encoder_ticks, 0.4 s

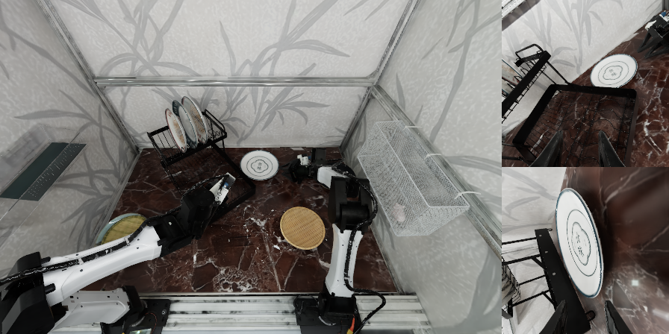R joints -5 131 90 -11 -51 47, 537 -215 64, 46 74 -49, -28 -41 -87, 36. L joints -50 79 52 5 -33 18, 333 42 235, 91 -25 -32, -39 -78 -49, 33. Camera -49 -60 795, 64 0 -77, 0 -100 0
1996,3534,3070,1927,1471,2586,36,1478,2946,2636,2101,1673,2255,33

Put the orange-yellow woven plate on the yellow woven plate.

1996,3534,3070,1928,1471,2586,36,1400,3023,2588,2197,1704,2432,35
